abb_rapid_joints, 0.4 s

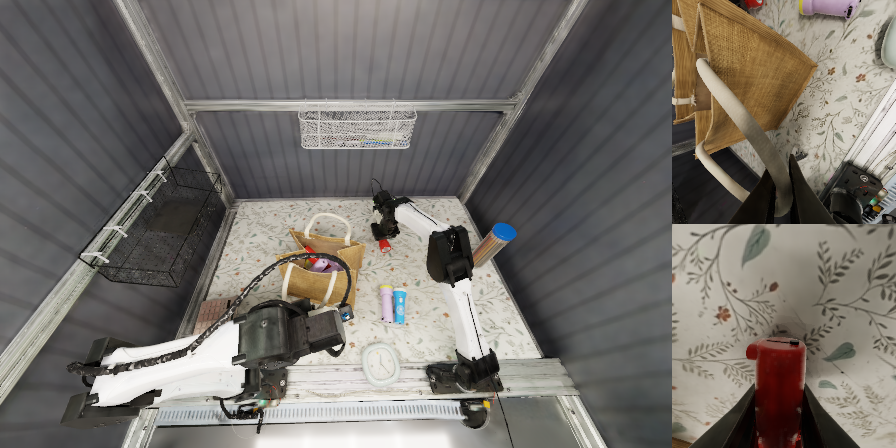R joints 18 142 121 -58 1 7, 498 -139 20, 18 4 -98, 21 -98 0, 35. L joints -78 63 63 -76 -32 4, 130 129 214, 56 -9 -82, -81 -25 -53, 10. Camera -51 61 796, 63 -1 -78, -2 -100 0
T_ROB_R: MoveAbsJ [18.2,142.3,121.4,-58.1,1.5,6.7], vmax, fine, tool0;
T_ROB_R: g_MoveTo 35.1;
T_ROB_L: MoveAbsJ [-77.9,62.7,63.4,-75.9,-32.2,3.8], vmax, fine, tool0;
T_ROB_L: g_MoveTo 10.0;

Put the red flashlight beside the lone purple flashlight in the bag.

T_ROB_R: MoveAbsJ [22.1,123.1,110.7,-54.1,-1.8,1.1], vmax, fine, tool0;
T_ROB_R: g_MoveTo 0.0;
T_ROB_L: MoveAbsJ [-77.9,62.7,63.4,-75.4,-32.7,4.1], vmax, fine, tool0;
T_ROB_L: g_MoveTo 0.0;
